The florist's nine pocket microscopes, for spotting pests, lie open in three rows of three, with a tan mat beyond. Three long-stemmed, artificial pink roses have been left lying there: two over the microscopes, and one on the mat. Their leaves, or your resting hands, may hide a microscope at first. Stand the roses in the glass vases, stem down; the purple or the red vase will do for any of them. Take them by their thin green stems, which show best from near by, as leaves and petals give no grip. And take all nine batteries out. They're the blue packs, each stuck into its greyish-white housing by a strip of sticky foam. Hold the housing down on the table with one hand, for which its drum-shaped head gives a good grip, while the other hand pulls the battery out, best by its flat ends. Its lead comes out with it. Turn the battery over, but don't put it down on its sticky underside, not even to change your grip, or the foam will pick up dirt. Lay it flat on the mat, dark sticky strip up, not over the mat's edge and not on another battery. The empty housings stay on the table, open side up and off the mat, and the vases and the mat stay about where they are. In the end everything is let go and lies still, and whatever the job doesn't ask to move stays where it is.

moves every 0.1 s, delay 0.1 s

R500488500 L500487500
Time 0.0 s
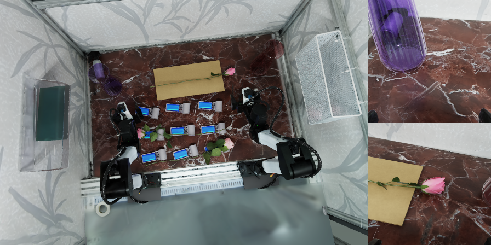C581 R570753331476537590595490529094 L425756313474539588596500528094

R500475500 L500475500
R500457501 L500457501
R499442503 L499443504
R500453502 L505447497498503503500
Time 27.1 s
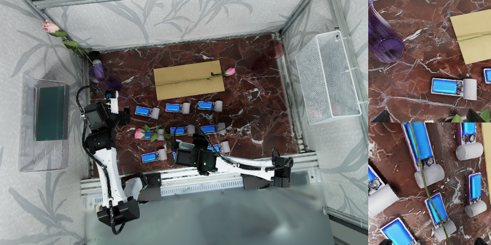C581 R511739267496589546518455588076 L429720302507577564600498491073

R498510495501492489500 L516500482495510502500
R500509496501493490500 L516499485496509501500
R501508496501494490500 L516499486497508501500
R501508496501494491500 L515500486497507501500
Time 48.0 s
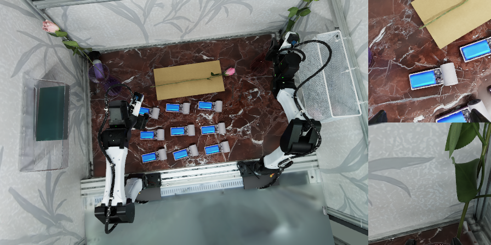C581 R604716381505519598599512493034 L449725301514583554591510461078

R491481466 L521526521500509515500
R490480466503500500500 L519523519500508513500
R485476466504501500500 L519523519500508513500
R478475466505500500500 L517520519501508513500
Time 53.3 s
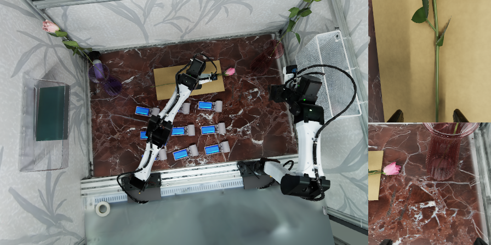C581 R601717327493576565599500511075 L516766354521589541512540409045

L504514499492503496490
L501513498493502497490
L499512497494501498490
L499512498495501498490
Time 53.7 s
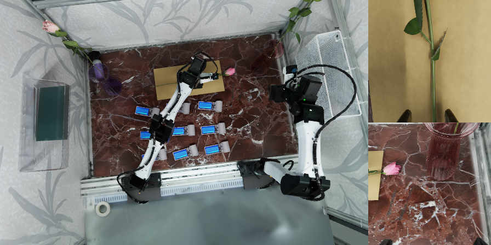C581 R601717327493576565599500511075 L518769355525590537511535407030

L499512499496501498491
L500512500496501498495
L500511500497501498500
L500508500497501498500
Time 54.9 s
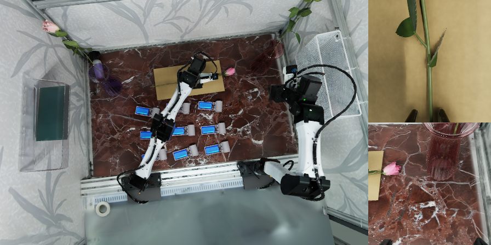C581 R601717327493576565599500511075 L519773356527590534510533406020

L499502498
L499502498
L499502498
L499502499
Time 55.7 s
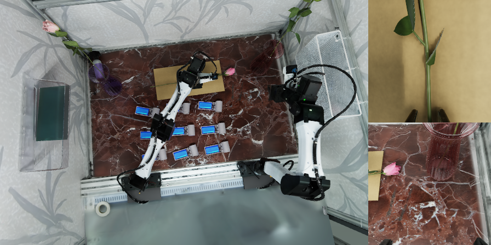C581 R601717327493576565599500511075 L519773355527590533510532406020

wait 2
L500501500500500500495
L500501500500500500495
L500501501501500500491
L500501502501500500492
L500501502501500500494
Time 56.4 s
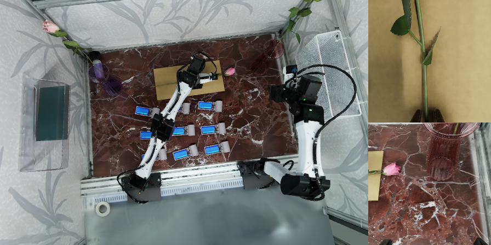C581 R601717327493576565599500511075 L519774354527591532510530405010

L500499504502500500495
L500499504502500500495
L500500503
L500499502
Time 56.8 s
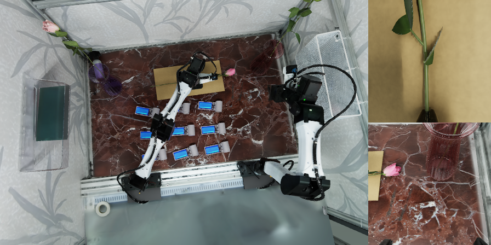C581 R601717327493576565599500511075 L519774355527591532510530405003

hold
L497486497501500501505
L495473493
L492460490501499500500
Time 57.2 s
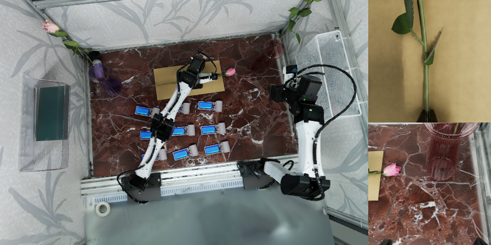C581 R601717327493576565599500511075 L519774355527590532510531405003

L489447488502499499500
L481429489507496496500
L475413493512493492500
L483420502514494491500
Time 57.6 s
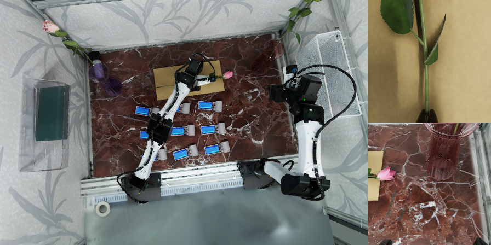C581 R601717327493576565599500511075 L513770349524593529511527404003

L482412512521492487500
L477415513523490485500
L467417505522488484500
L478425510520490486500
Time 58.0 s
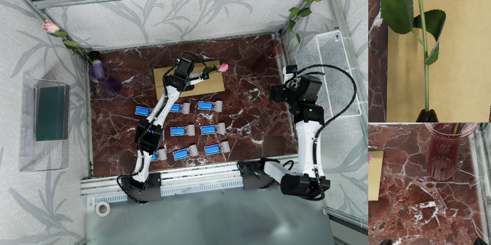C581 R601717327493576565599500511075 L504754348527587541522536409003

L479416514523490485500
L478413511524490484500
L469412503524488483500
L478423504520491486500
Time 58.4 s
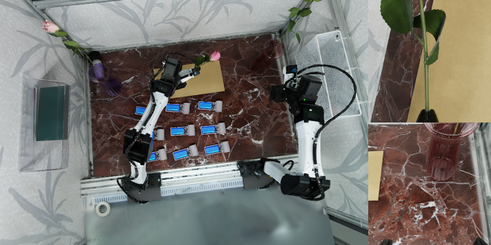C581 R601717327493576565599500511075 L494739349530576557536547419003

L477417506523491485500
L476415505524491484500
L468413499524489483500
L476423500520492486500
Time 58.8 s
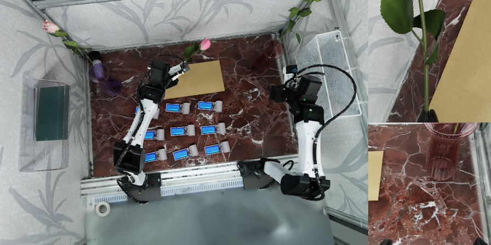C581 R601717327493576565599500511075 L485726351529565570549553431003

L475416501522492486500
L475415499523492485500
L467412496524490484500
L475425495521492487500
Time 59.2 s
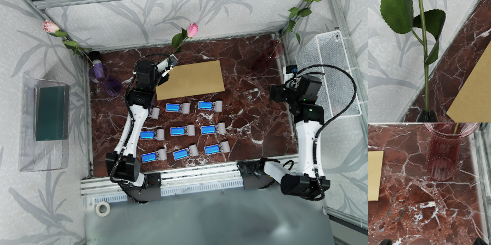C581 R601717327493576565599500511075 L473709352526549583564556447003

L474419494522492487500
L473417493523491486500
L480431492519493489500
L471423491521491488500
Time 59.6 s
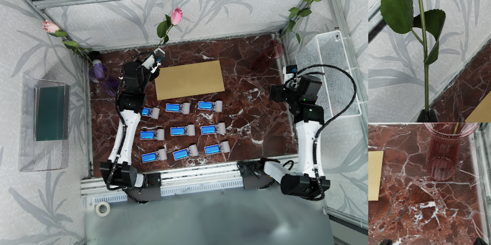C581 R601717327493576565599500511075 L463695353521534592574556463003

L468416490523490487500
L475426490521492489500
L471416489523491488500
L483425488521494491500
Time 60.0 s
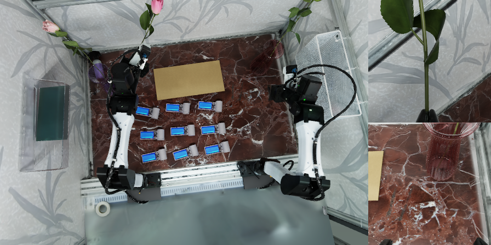C581 R601717327493576565599500511075 L454685354513522597583551477003

L476412486524492490500
L483422485521494492500
L488430485518496494500
L480424483521494493500
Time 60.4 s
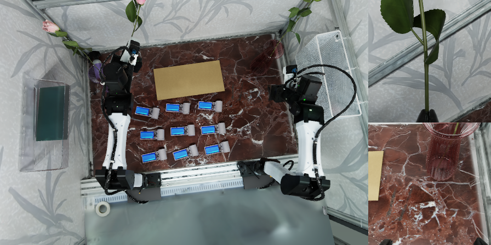C581 R601717327493576565599500511075 L447676355507512599587547488003

L469415482524491490500
L472420482522492491500
L483431482519495494500
L479437482520494493500
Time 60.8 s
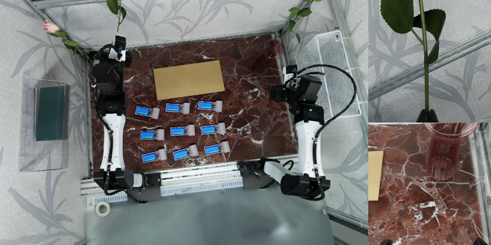C581 R601717327493576565599500511075 L439665355499501600591542500003

L466436482522491490500
L454434481525489489500
L451437480526488489500
L461445482524491490500
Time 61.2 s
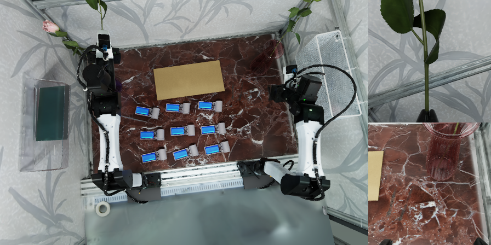C581 R601717327493576565599500511075 L428657353489489599593534514003

L464455484522492491500
L465464486520493491500
L465470487518493492500
L476474488515495494500
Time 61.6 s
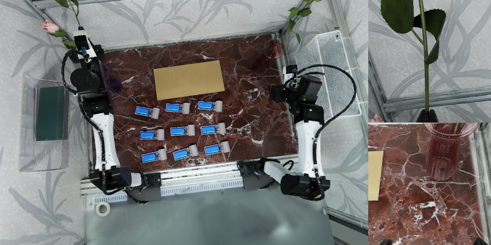C581 R601717327493576565599500511075 L414650352477476594593522528003

L482477489513496495500
L485479489512497496500
L485481489511497496500
L485484490510497497500
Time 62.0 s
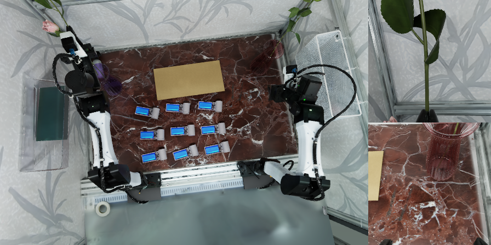C581 R601717327493576565599500511075 L407647350471469591593514535003

L488485491509498497500
L491486492508498498500
L493486492507498498500
L493486492507498498500
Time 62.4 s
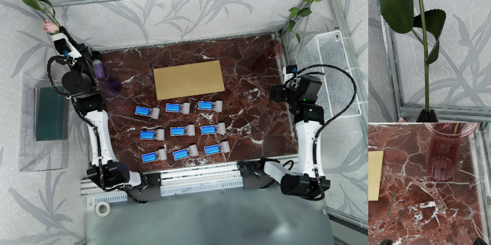C581 R601717327493576565599500511075 L402647350467466588592510538003

L493486492507498498500
L494486492507499499500
L497486492506499500500
L500486492505500500500
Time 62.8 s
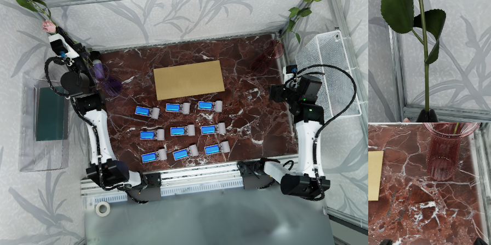C581 R601717327493576565599500511075 L399647350465465587591507540003

L501486493505500500500
L502487493504500500500
L502487493504500501500
L502488494503500501500
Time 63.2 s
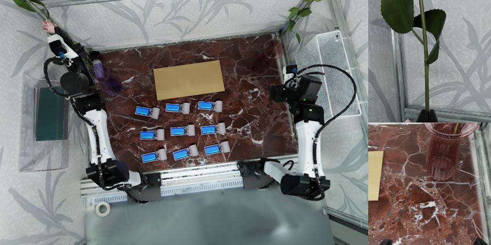C581 R601717327493576565599500511075 L399646349464464586591506541003

L502489494503500501500
L501490495
L501491495
L501492496
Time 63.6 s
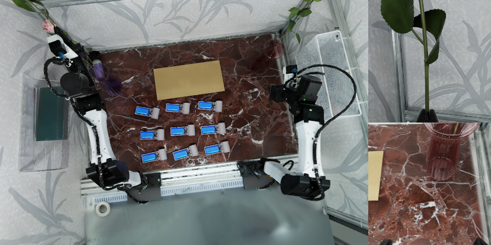C581 R601717327493576565599500511075 L399645349464462585591505541003

L501492496
L501493496
L501493496
L501493496
L501493496
L501493496
L501494497
L501496497
L501498499
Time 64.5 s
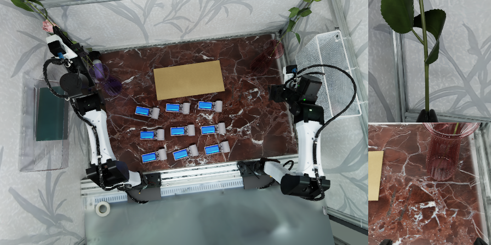C581 R601717327493576565599500511075 L399644348464461585591505541003

L500500500
L500502501
L500502501
L500502501
L500502501
L500502501
L500514501500495500500
L499526501500491499500
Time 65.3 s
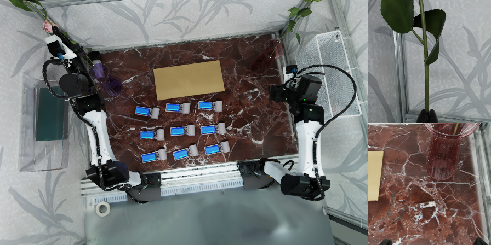C581 R601717327493576565599500511075 L399643348464460584591505541003

L500541502500489499500
L501551503499490500500
L503538503499494501500
L502535501501495502500
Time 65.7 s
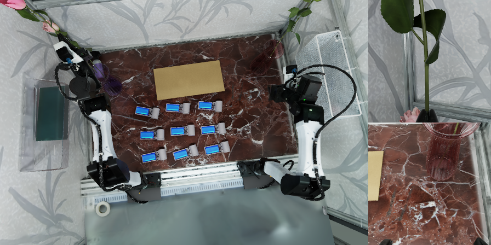C581 R601717327493576565599500511075 L398652347456461581587503549003

L503537501501495502500
L504538504500497501500
L505546507498497501500
L505550509497497502500
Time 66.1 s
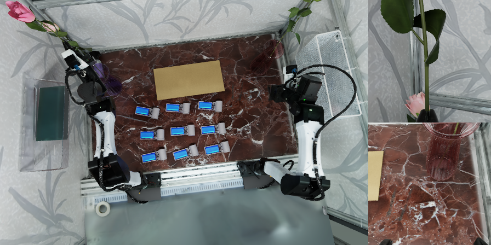C581 R601717327493576565599500511075 L398660345452459577584502554003

L504549511496498502500
L506557515493499503500
L508559515492499504500
L509550513492500504500
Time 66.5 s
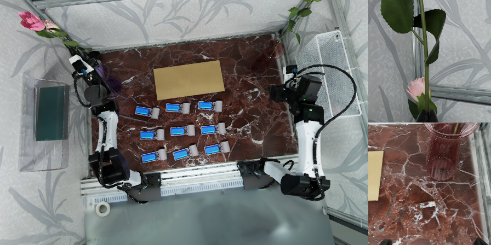C581 R601717327493576565599500511075 L398668345451458576583503556003

L511554515491500505500
L511556515490500507500
L511550514490501506500
L512555516489501506500
